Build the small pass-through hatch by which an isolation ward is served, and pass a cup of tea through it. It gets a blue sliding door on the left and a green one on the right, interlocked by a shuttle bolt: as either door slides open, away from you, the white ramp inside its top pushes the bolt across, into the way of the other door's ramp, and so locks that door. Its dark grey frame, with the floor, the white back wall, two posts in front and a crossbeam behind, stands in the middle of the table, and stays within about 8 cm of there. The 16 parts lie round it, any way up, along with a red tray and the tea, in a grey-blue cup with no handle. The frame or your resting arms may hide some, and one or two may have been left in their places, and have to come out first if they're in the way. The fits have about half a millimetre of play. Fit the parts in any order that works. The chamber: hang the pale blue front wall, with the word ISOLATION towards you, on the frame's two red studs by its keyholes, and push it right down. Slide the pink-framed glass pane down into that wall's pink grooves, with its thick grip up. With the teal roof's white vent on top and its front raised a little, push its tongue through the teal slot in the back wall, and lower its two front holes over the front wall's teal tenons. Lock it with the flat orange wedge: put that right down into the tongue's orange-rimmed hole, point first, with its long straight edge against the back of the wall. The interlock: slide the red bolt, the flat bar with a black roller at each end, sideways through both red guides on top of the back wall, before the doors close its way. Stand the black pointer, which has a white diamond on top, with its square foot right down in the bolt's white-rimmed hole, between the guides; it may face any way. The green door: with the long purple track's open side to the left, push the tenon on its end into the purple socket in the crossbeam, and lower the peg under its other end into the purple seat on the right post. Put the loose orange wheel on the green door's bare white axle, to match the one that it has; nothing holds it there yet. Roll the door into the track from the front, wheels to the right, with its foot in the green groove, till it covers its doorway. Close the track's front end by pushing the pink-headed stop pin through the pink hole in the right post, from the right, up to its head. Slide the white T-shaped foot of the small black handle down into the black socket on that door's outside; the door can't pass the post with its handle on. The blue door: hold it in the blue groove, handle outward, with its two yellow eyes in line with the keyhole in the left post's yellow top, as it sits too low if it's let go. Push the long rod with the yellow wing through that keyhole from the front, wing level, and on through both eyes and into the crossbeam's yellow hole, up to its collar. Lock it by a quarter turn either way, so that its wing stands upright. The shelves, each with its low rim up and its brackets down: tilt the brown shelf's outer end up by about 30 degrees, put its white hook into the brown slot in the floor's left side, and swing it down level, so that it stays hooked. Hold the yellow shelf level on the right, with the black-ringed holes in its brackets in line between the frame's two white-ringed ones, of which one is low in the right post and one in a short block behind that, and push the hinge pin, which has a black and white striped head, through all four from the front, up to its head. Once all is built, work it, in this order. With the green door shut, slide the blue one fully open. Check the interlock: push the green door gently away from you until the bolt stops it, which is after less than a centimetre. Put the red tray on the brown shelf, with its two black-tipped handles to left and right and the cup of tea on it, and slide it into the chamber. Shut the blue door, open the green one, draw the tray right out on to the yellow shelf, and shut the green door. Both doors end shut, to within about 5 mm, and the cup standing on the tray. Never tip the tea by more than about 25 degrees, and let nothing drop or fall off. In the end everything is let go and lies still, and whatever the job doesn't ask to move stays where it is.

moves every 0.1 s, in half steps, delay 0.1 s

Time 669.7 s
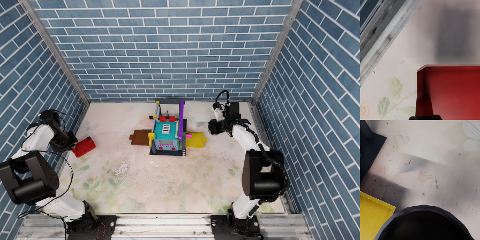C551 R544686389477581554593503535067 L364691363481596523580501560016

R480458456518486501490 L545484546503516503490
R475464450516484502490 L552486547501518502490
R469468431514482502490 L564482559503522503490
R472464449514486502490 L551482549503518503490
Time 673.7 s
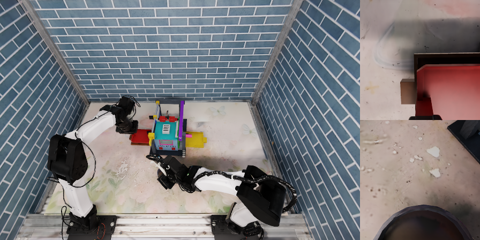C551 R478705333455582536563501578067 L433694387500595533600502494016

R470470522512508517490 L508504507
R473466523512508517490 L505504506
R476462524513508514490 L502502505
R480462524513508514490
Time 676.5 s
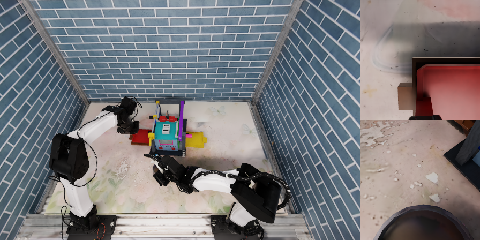C551 R473702337449574543566501575067 L434696388499594533600503495016

R512552492497500493490 L503518497
R514554492496500491490 L502522495
R516552491494500492490 L502520495
R514546492494500492490 L502514495
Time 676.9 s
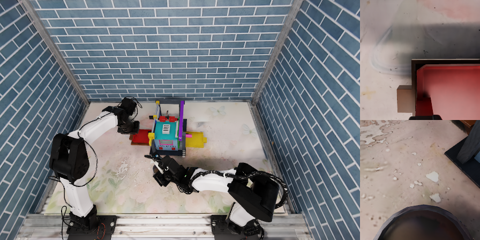C551 R472704337449574543566501575067 L434697388499594534600503495016

R514542492497500493490 L503510497
R516542491496500491490 L502510495
R516542491494500492490 L502510495
R516542491493500490490 L502510495
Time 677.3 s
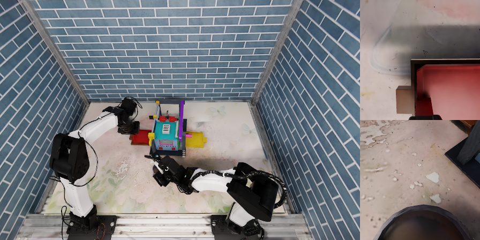C551 R472704337448574543566502575067 L434698388500594534600502494016

R516538491494500492490 L500508496
R510522493498500495490 L500508496
R505508496 L498508496
R502504499 L498506496
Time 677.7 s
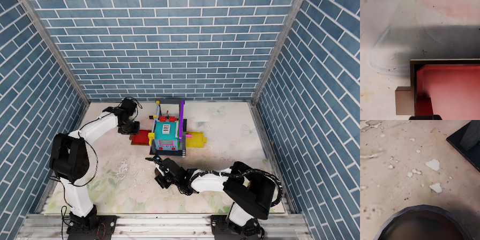C551 R474708336451576542566501575067 L434698388500594534600502494016

R502504499 L498506496
R502504499 L498506496
L498506496
L498506496
R502504499 L500506496
R501504497 L500506496
R501504497 L498506496
R502504499 L498506496
R502504499 L498506496
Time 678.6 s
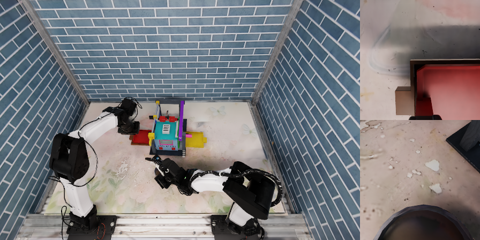C551 R474708336451576542566501575067 L434698388500594534600502494016

R502504499 L500506496
R502504499 L498506496
R503504497 L497506497496500500490
R502502499 L497504497
R504504498 L497504497494500501490
R501502497 L496504495492498501490
R502502499 L494502496491498500490
R502502499 L494502496489498500490
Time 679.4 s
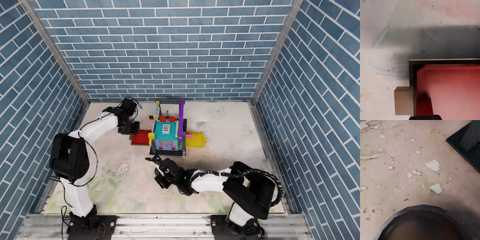C551 R474708337451576542566501575067 L434698388501594533600502494016

R501502497 L496500495491498500490
L496504495492498501490
L494506496
L494506496
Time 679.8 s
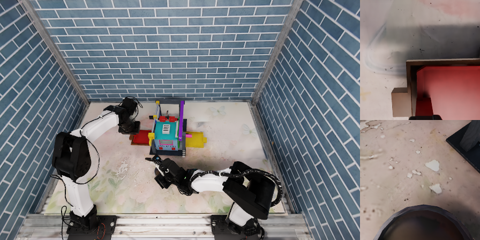C551 R474708337451576542566501575067 L435698388501595530600501494016

L494504496
L496504495
L496504495
L496504495
L496504495
L496504495
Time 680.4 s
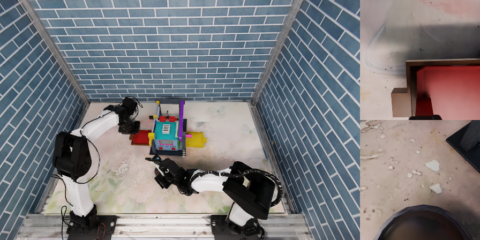C551 R474708337451576542566501575067 L435698388501596530600501494016

L496504495
L497502497
L497502499
L497502499
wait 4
R502502499497500499526 L497502499500500500514
R502502499497500499526 L497502499500500500514
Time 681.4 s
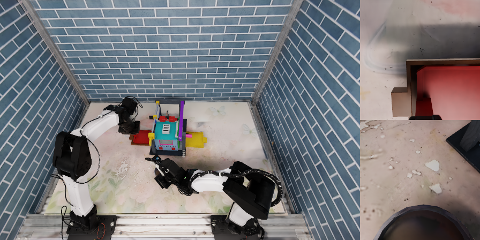C551 R474709336452577542566500575080 L434699387501596528600501494022

R502502499499500498523 L497502499500500500512
R494492505 L501492506
R490488507503500507500 L502482510508500499500
R491488509503500507500 L502482510508500499500
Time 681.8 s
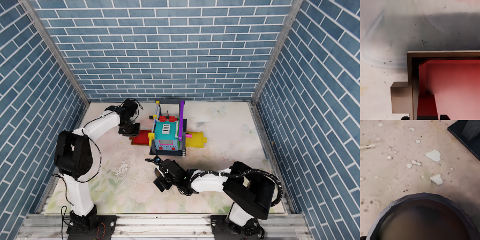C551 R475710335453579540566500575092 L434701386500597525600502494028

R497478503503500507500 L502482510508500499500
R506470495504500505500 L502484510508500499500
R518460485 L501484508508500499500
R529452481 L500486504505500498500
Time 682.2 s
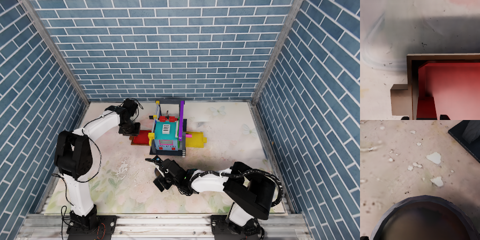C551 R475706335451577541565501576092 L434701387500596527600501494028

R530460480 L501486502
R532476479 L500488500
R529492482 L500494500
R530496484498502495500
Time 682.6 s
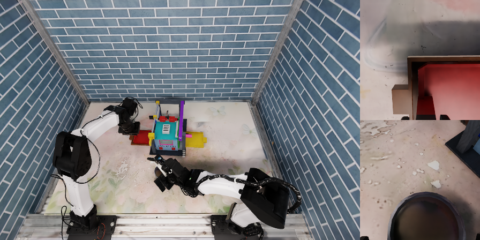C551 R477701332449576541565502576092 L434699387501596528600501494028

R527494488
R526490488
R526488488 L502486495
R526488488 L504472489
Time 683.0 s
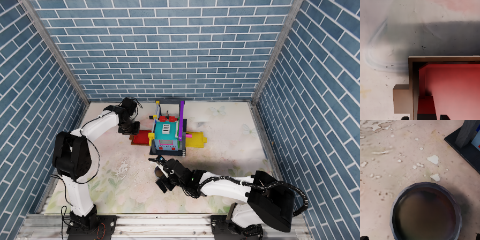C551 R479700331450576541565502576092 L434699387501596528600501495028

R526490488 L503446483
R525490487 L504424480
R525492487 L509412467505508498500
R525490487 L513416452507512497500
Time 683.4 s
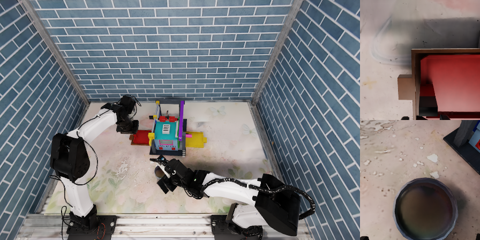C551 R481697329450576540565502576092 L433691386501595530600501494028

R525490491 L517444426512522497500
R526490495 L525474410511530495500
R525494497 L527500424507530497500
R523492498500500496500 L535506442513532494540
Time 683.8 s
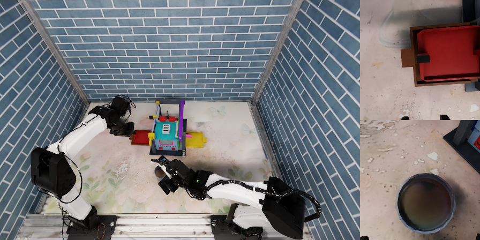C551 R482696328450577540565502576092 L433682372505594535599500484028

R522490499499498494500 L542510448518536492540
R518490501500498496500 L539512451515532493540
R515482504500496496460 L546506451517536490528
R511474506504494498460 L551504453519540489518
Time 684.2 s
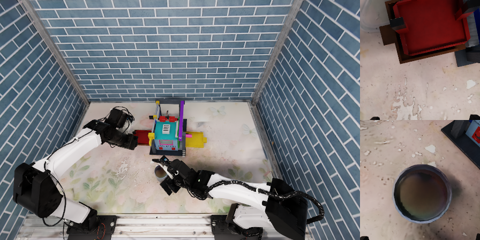C551 R485697328453579539565501576073 L436684362513591540595500470090

R507470506504496500460 L544510461514534492505
R505468506503494501471 L548512456516538491500
R505468506502494499480 L554514454519540489500
R507464510502492499495 L560522438518548487500
